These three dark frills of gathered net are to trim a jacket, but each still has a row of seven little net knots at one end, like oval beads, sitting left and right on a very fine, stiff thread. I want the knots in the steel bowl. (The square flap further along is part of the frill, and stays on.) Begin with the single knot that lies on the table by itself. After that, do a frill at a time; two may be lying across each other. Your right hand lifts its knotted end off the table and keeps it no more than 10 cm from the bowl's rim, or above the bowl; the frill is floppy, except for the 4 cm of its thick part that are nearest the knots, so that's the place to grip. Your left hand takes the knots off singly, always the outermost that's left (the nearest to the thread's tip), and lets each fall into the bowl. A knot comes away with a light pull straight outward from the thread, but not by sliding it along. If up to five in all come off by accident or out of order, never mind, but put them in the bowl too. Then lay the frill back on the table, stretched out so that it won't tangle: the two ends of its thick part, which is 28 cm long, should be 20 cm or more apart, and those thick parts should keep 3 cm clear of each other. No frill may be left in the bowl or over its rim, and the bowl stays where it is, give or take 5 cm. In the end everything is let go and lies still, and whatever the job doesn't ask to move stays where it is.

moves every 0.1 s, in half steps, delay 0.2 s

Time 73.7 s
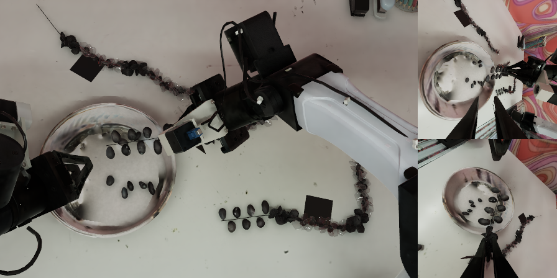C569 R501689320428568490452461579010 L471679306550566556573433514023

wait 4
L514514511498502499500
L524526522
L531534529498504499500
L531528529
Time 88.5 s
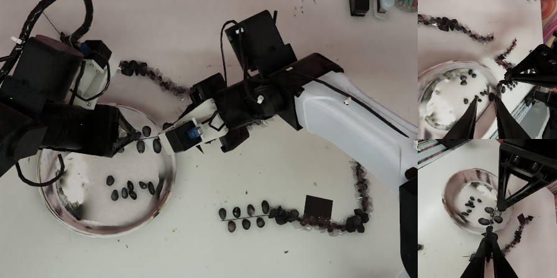C569 R501689320427568490452460579010 L485688321555580523583451473027

L512492508
L509494508
L510494506
L508494505
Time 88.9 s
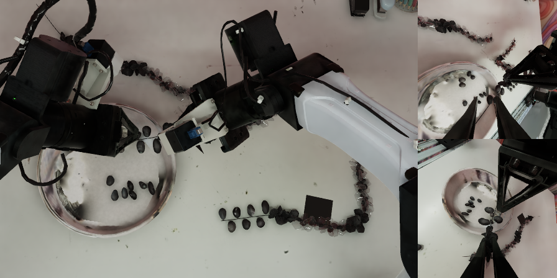C569 R501689320427568490452460579010 L486687321556579524582450472027

L507494504
L505494503
L503496502
hold
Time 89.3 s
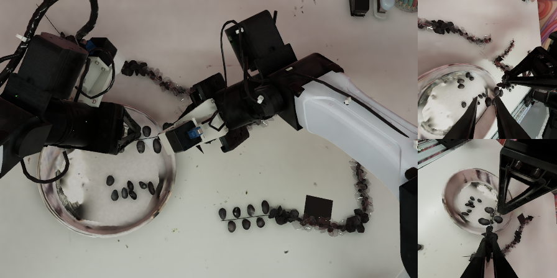C569 R501689320427568490452460579010 L487687322557579523581449471027

hold
hold
hold
L498502499499500502472
L498502499499500502472
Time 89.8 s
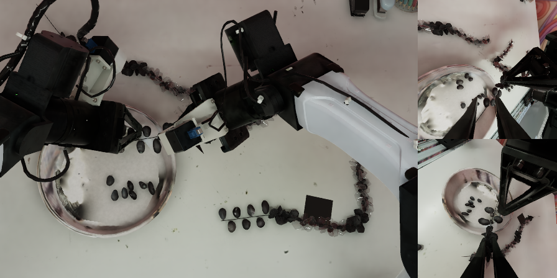C569 R501689320427568490452460579010 L487686322558578523581449471027

L498502499499500502490
L498502499499500502495
L498502499500500500495
L498502499500500500495
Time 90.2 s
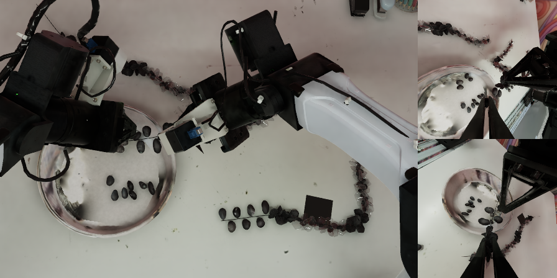C569 R501689320427568490452460579010 L487686322558579523581449470005

L497496512
L494490525
L493486536
L489482543
L488482533
L488488516
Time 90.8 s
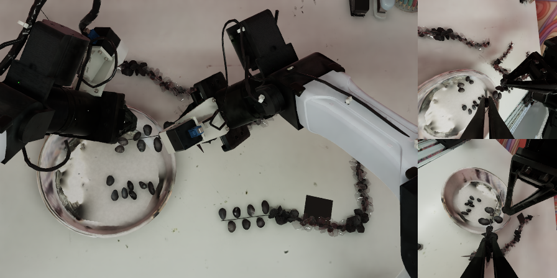C569 R501689321427568491453460579010 L487684327558578523581450470005

L475478484496486495523
L459466460495472490523
L459464457496470488517
L469468444499466487500
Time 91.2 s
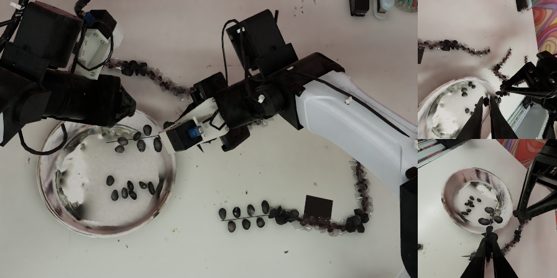C569 R501689321427568490453460579010 L485682327558578524581448472026

L482488436497462486500
L488510419493458488500
L512522437496452483500
L527526470500446481500
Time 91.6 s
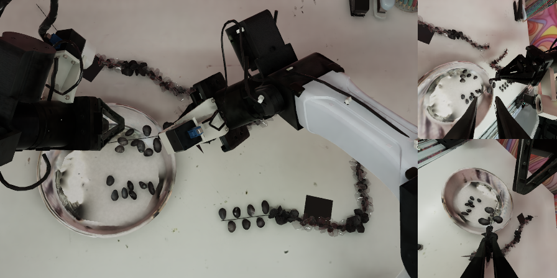C569 R501689320427568490453460579010 L482679316559575532581443484027

L522526500501450484500
L515524524501452484500
L511516538505454484500
L511522538504460486500
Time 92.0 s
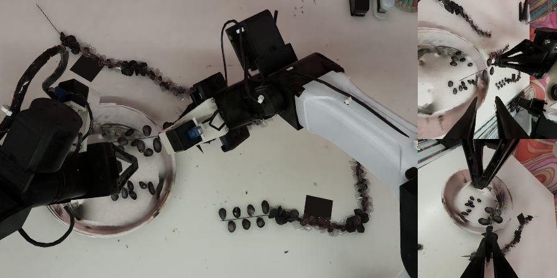C569 R501689320427568490453460579010 L487683309557572540579439498027

L510524528503466488500
L504514524504472491500
L501508520505478492500
L501510517503484495500
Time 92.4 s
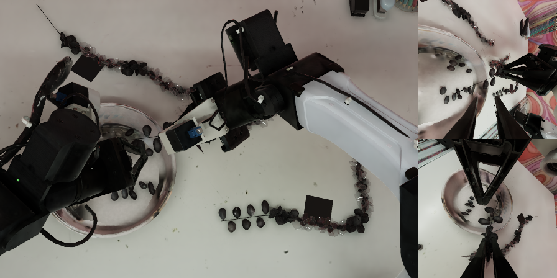C569 R501689320427568490453460579010 L489687312554569548576435508027

L500518514502488497500
L500522512501490498500
L501520510501492498500
L500516507503492499500
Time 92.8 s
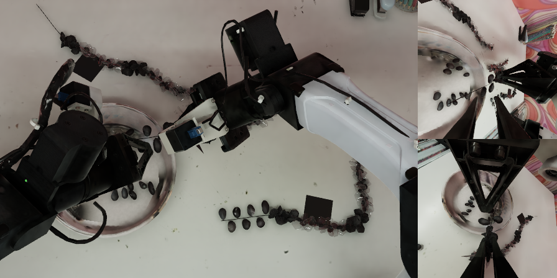C569 R501689320427568490452460579010 L491688315553568550574434510027

L497512505503492499500
L493510503503492499500
L492510502500492500500
L490512501500492500500
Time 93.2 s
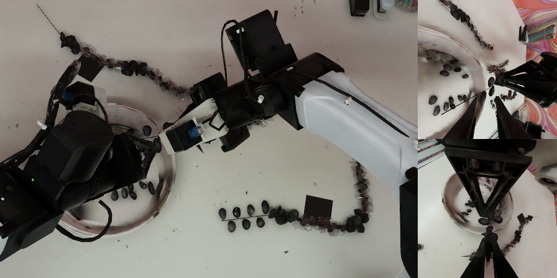C569 R501689320427568490452460579010 L492688315554567551574433510027

L490512501500492500500
L492510502
L494504501
hold
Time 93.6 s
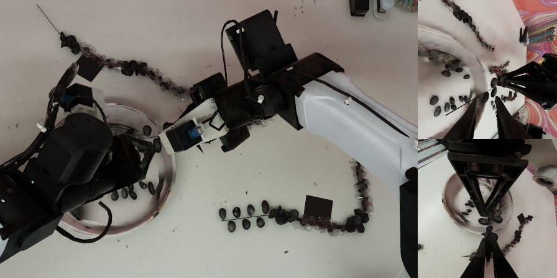C569 R501689320427568490452460579010 L491690315552568552574434512027

hold
hold
hold
hold
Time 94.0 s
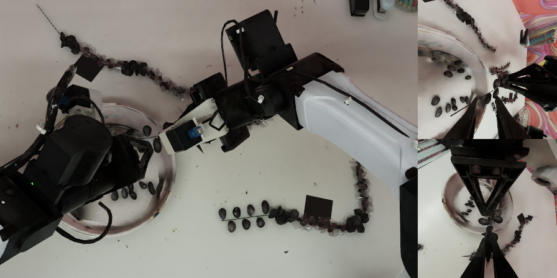C569 R501689320427568490452460579010 L490690316552567553573433513027

L501498498500502500473
L501498498500502500473
L501498498500502500490
L498500499499502502494
L498500499499502502494
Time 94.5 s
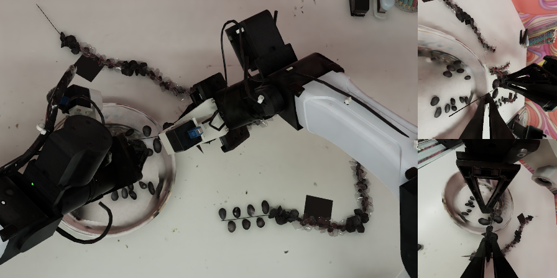C569 R501689320427568490452460579010 L491690316552567553573433512006

L498500499499502502494
L503506485
L507510471
L507516459
L508518455
L501508469
L497500482502492497494
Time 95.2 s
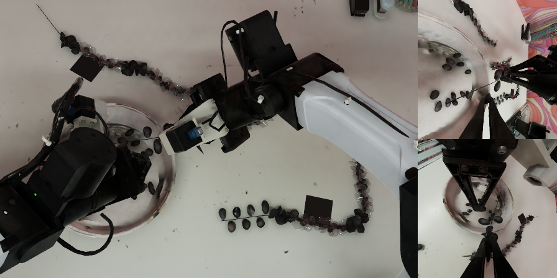C569 R501689320428568490452461579010 L492693309553569550575435510006

L478470490503506502522
L460446491503520507522
L460446491502524508516
L470444514501530513500
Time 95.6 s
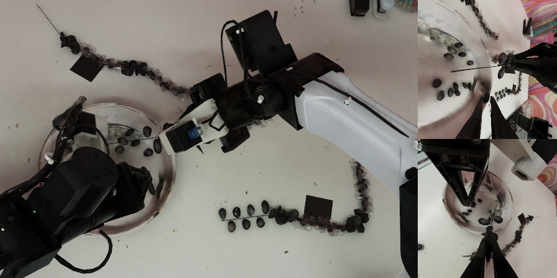C569 R501689320427568490452461579010 L490691306553569549576435508027

L479452529497538515500
L476452544496540517500
L499472549497550519500
L521496542496554521500
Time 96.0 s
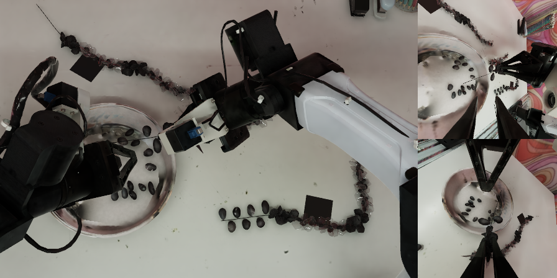C569 R501689320427568490452460579010 L484680313555570545579439499027

L527512525496548517500
L524524511496542514500
L522522507498536511500
L524520511500532507500
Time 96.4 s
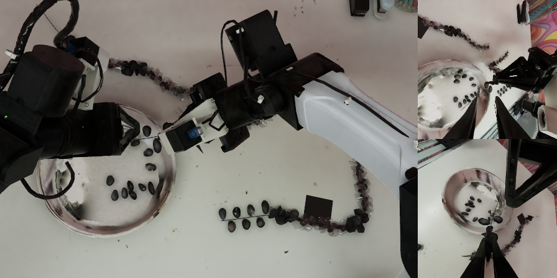C569 R501689320427568490452460579010 L487681320556576532583446483027

L523518512501526506500
L513510509501520503500
L515504510502512501500
L515504510501508498500
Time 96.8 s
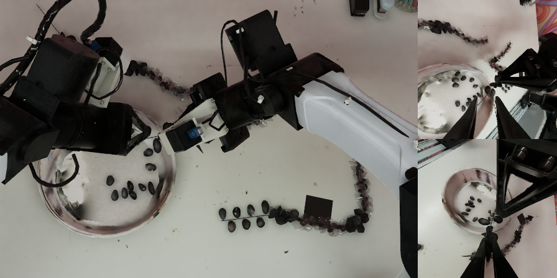C569 R501689320427568490452460579010 L490685321556579524582450473027

L514506511
L517508514
L521506516502504497500
L521502516503504495500
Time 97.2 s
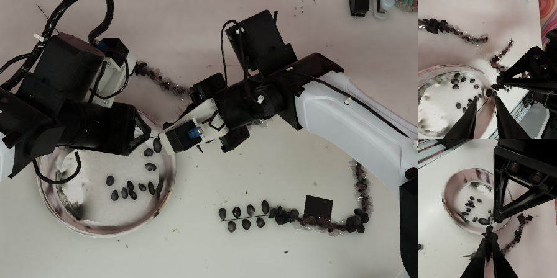C569 R501689320427568490452460579010 L490687321555580522583451472027

L516496515503502495500
L516492512503502495500
L514492511503502495500
L513492509503502495500
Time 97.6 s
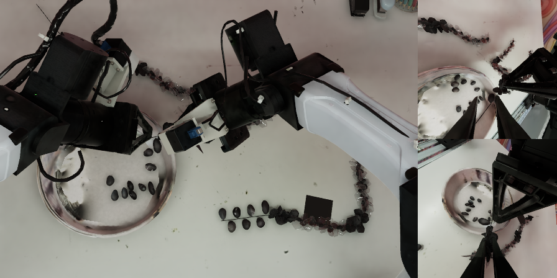C569 R501689320427568490452460579010 L491688322555580522583451472027

L513492509
L512494508
L508494505
L506496502
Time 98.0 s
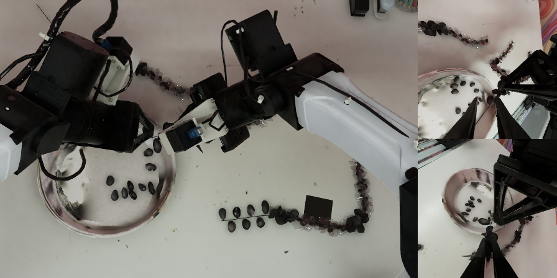C569 R501689320427568490452460579010 L492688323556579523582450471027

hold
hold
hold
hold
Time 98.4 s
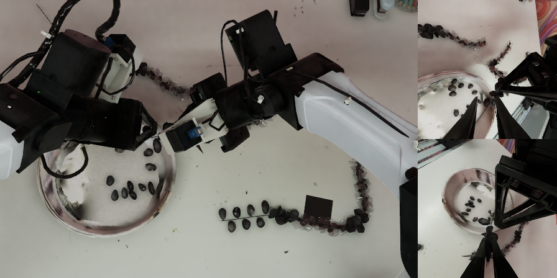C569 R501689320427568490452460579010 L493687323557579523581450470027

hold
L498502499499500502472
L498502499500500500472
L498502499499500502490
L498502499499500502495
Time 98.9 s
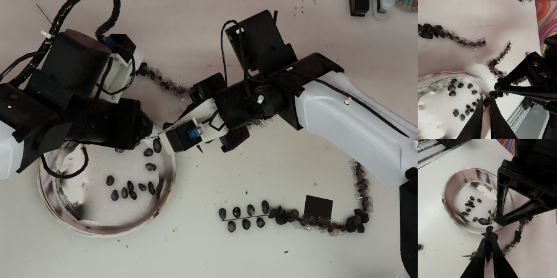C569 R501689320427568490452460579010 L493687323557579523581450470005

L498502499500500500495
L498502499500500500495
L496496514
L493490526
L492484538
L491480544
L480480535
